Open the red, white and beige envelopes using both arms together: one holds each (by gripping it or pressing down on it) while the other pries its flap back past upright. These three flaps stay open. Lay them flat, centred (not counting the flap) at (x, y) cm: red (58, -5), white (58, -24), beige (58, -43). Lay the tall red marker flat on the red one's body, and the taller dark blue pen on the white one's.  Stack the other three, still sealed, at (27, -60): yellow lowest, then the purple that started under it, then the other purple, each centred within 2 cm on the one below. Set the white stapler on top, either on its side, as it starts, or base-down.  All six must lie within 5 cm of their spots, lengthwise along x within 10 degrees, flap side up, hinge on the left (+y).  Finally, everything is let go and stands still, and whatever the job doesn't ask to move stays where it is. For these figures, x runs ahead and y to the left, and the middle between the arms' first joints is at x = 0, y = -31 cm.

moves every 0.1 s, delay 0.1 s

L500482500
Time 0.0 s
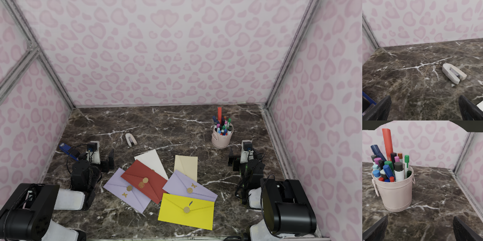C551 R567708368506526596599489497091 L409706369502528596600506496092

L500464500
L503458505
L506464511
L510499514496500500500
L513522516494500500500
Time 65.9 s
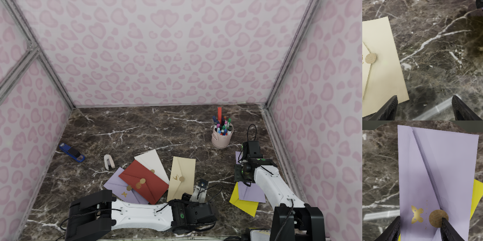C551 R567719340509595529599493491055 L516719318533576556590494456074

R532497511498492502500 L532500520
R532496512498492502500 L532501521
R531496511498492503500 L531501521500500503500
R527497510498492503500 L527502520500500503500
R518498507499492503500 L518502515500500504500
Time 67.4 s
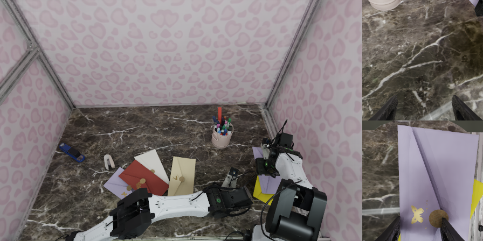C551 R589717345505596527600495497055 L546719329533576556589494456074

L500502510
L498502509
L497501509
L498501509
L498501509
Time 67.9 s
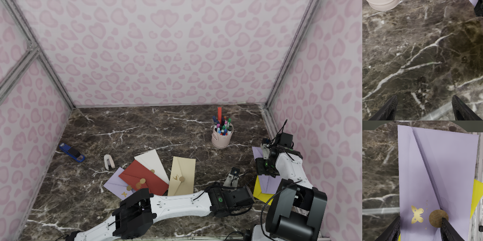C551 R589717345505596527600496497055 L547720330532577556589495456074

L498501508
L498501505
hold
hold
L501499499
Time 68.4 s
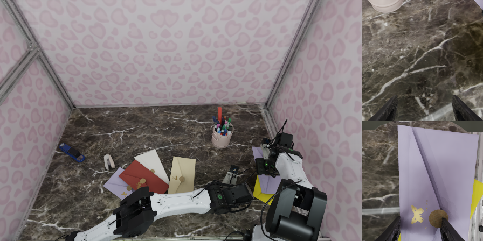C551 R589717345505596527600496497055 L546720332531577556590496456074

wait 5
L490489499499496500500
L480478500497492499500
L471467501496488499500
L472462502497488497500
L466454504497486495500
L460453506497483494500
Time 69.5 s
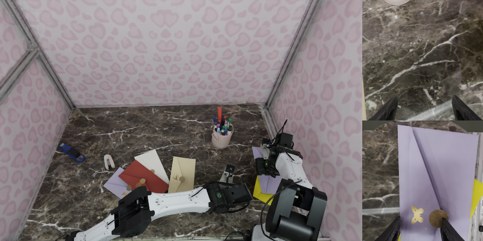C551 R589717345505596527600496497055 L541719331525580555592498461074

L457459507497482496500
R486496498500496500500 L455473507497481496500
R471492497500493500500 L452486506496480497500
R464490496500491500500 L453494504496481498500
R460496493500491500500 L454493505496481497500
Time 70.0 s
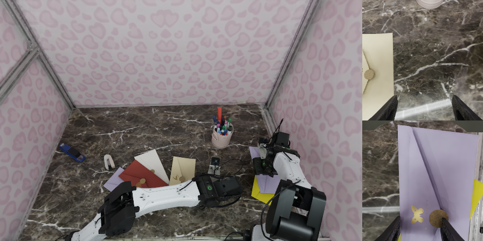C551 R584716346504596527600495503055 L527711332516582554598494481074

R460505490500492500500 L455490505497480495500
R463513487498493501500 L458487504497481495500
R462515489499492501500 L458486504497481494500
R463513493501493500500 L457488503497481494500
R465512495502493500500 L457490502496482495500
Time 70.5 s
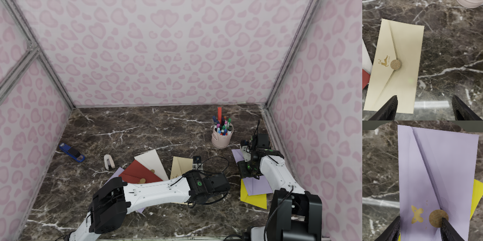C551 R569718344500597525598496518055 L512713333506585553600493501074

R464512496503493500500 L457491501496481495500
R464513497503493500500 L456491501495481495500
R465512497503493500500 L458492499495482496500
R469520497502493501500 L455492499495481496500
R473529497501492501500 L452493499495480496500
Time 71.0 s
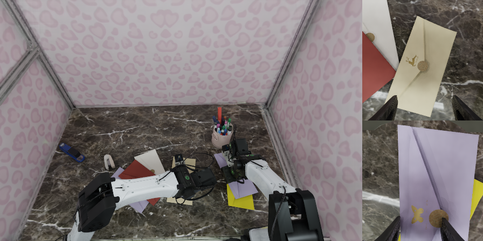C551 R553722343496596526595495532055 L498713335498587549597490522074

R480531496500493500500 L456494497495482497500
R488524498501496500500 L455494498495482496500
R495514501503499501500 L453494497494481496500
R498509502 L458495496495483497500
R499510498 L457494496495482497500
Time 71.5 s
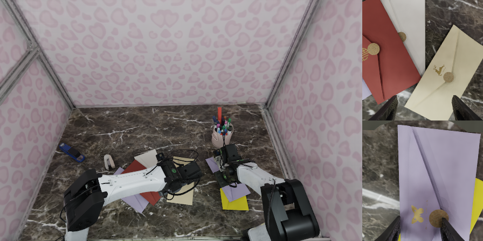C551 R547731342494596526592495539055 L483714336490590542590490543074

R500511497 L454496495494481497500
R500510495 L458497493494484498500
R500509494499501500514 L455496494494482498500
R500507494499501500514 L457496493494483498500
R501507493498501500509 L458497492494484498500
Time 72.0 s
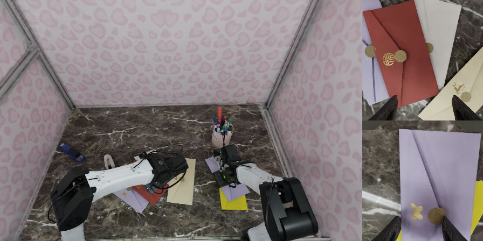C551 R547732343494596528592495539064 L469715337484593534579491560074

R500507493 L462500492495486498500
R500507493 L469503491496488498500
R500505494 L474505491496490499500
R500503496 L480504493497491498500
L483501494498492498500
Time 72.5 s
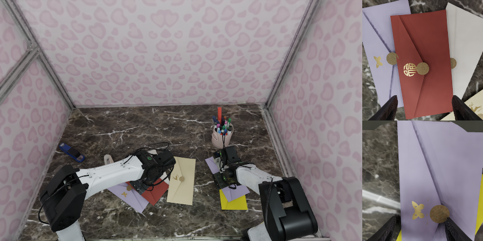C551 R547733342494596526592495538068 L459717337480594527570494571074

L484500494499493498500
L485500494499494498500
L485499494499494498500
L485499494499494498500
L487498494499494498500
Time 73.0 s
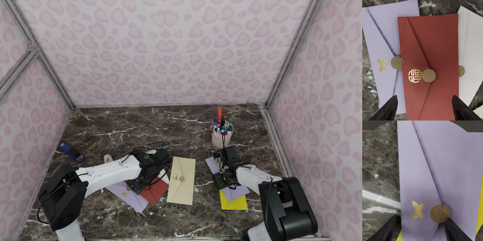C551 R547734342494596526592495538068 L455720337479595524566495575074

L489497493500495498500
L492495494500496498500
L492495493500497499500
L493494494500497499500
L492494494500497499500
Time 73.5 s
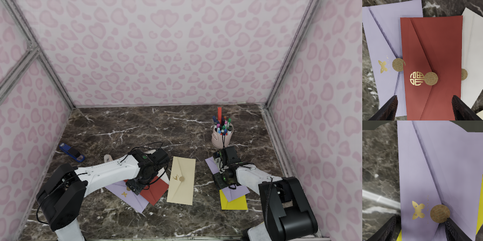C551 R547734342494596526592495538068 L453720337480595523564495577074

L493495494
L494498495
L496500496
L497502497
L498501498
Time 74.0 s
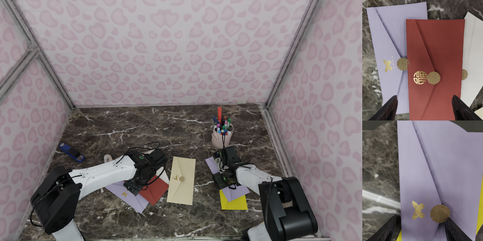C551 R547734342494596526592495538068 L452719336481595523562493578074

L499501499
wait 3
R499497501
R499495503
R497495506501501498500
R496495510502503496500
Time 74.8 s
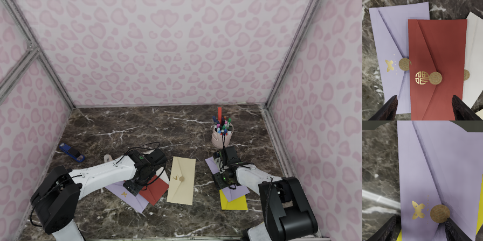C551 R547734342494596526592495538068 L452719335480595523562494578074

R497499510502503496500
R500502511502503497500
R502502510502503498500
R502502509502502498500
R502502508501502498495
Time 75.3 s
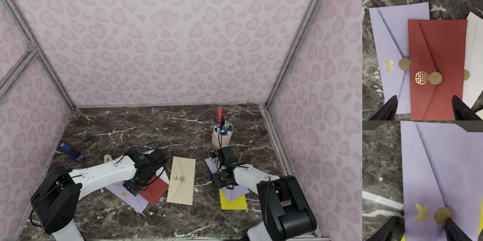C551 R545734342496596527592493538068 L452719335480595523562494578074

R502502507501502498495
R503502507501502498495
R504502507501502498495
R504502505501502498495
R504499503500502498495
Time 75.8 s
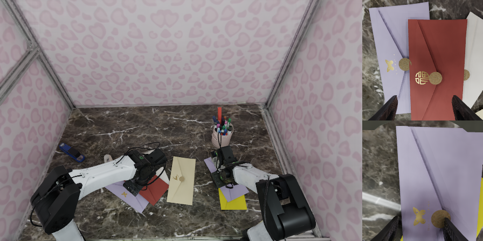C551 R545734343496596528592493538061 L452719335480595523562494578074

R504499502500501498495
R504499501500501498495
R504499501500501498495
R503499500500501498495
R503499500500501498495
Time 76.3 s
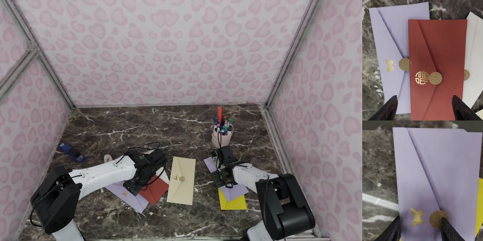C551 R545734344496596528593493537055 L452719335480595523562494578074

R503499500500501498508
R503492500
R503484500
R502477500
R499471501
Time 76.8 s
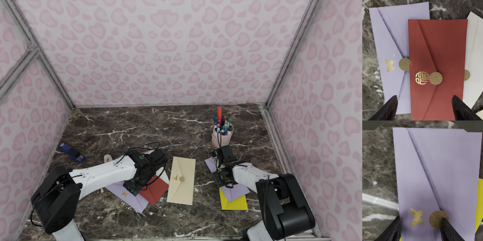C551 R546733343500596527593490536055 L452719335480595523562495578074

R497474502502499503500
R496482501501499503500
R497489500
R496491501501499503500
R495490503502499503500
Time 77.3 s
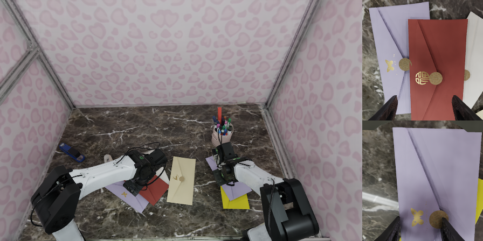C551 R547728343501597526593489536055 L452719335480595522562495578074

R495490504502499503500
R495491504502499503500
R496493504502499503500
R497496501
R498499500
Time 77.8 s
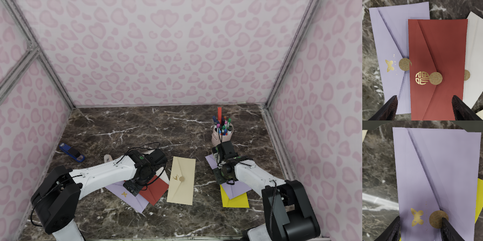C551 R546726344499596528593490536055 L452719335480595522562495578074

hold
hold
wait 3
R501509500 L513500497503507500500
R500517500 L525501494505515500500
R501521500 L536501492508521500500
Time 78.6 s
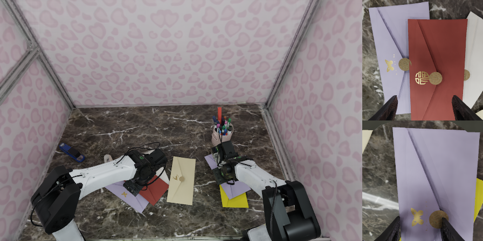C551 R545726344498596528593491537055 L453719335480595523563494577074

R501525497 L541502491510524501500
R501522497 L539504493511525502495
R501517498 L536505494511524502495
R501513498494501497500 L536504495511524502495
R502512496488501495500 L537503495511525502495
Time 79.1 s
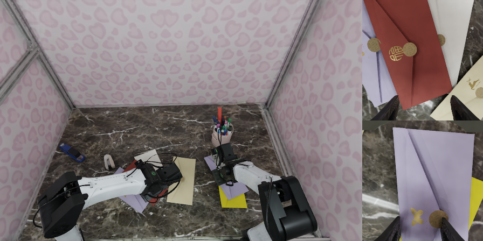C551 R545730345498596529593491537055 L467719331490593536582487556070

R502510496482501492500 L539503495512525502495
R503508493479501491500 L539502494512525502495
R504509488477501490500 L539502494513525501495
R505510483475500489500 L540501495513526501495
R505511479474501489500 L541501495513526501495
